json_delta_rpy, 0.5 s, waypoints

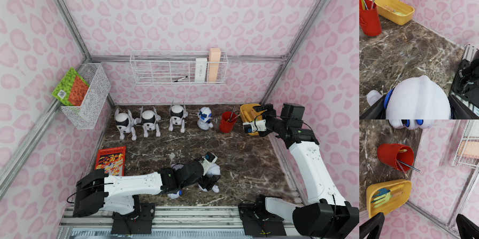R 362 -293 293, 81 21 -55, 50 26 83, 96. L 138 -64 180, 40 -77 -50, -80 -55 22, 77. Camera -116 70 884, 62 2 -79, 1 -100 -1

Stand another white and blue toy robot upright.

{"right": {"position": {"x": -0.1, "y": 0.1, "z": 0.1}, "rotation": {"roll": 0.1, "pitch": -0.1, "yaw": 0.1}, "grip": 1.00}, "left": {"position": {"x": -0.7, "y": 4.3, "z": 7.2}, "rotation": {"roll": -16.9, "pitch": -8.4, "yaw": -2.6}, "grip": 0.57}}
